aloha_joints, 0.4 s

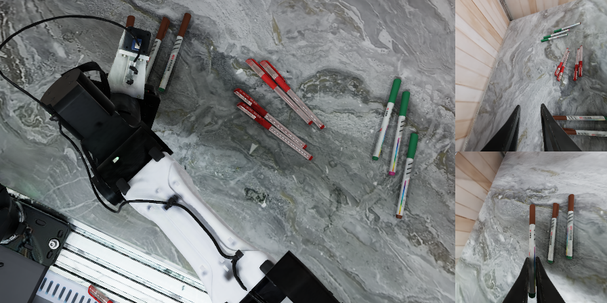R joints 70 133 100 -15 22 53, 268 225 67, 57 44 -70, 25 -90 -36, 9. L joints 0 117 95 -45 50 81, 456 171 161, 23 -77 -60, -96 -8 -26, 29. Camera 145 -10 746, 13 6 -99, 41 -91 0
[-0.008, 2.034, 1.650, -0.789, 0.870, 1.409, 0.32, 1.219, 2.324, 1.752, -0.268, 0.393, 0.923, 0.10]

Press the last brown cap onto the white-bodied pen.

[-0.008, 2.032, 1.652, -0.785, 0.857, 1.399, 0.33, 1.252, 2.608, 2.162, -0.537, 0.604, 1.051, 0.00]
